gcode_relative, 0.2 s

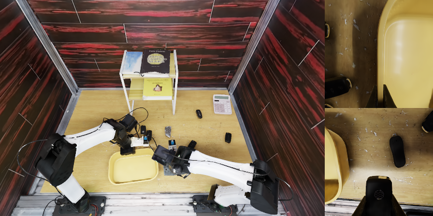R 136 -113 105, 25 3 -97, 8 -100 -1, 33. L 239 92 57, -6 -25 -97, -99 -12 9, 5. Camera -121 -53 891, 62 -1 -79, -1 -100 1

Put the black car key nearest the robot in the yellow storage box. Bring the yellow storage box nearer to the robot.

T1 G91 G1 X0.0 Y0.0 Z0.0 A0.0 B0.0 C0.0 S20.0
T2 G91 G1 X-0.1 Y1.4 Z0.5 A0.0 B0.0 C-0.2 S0.0
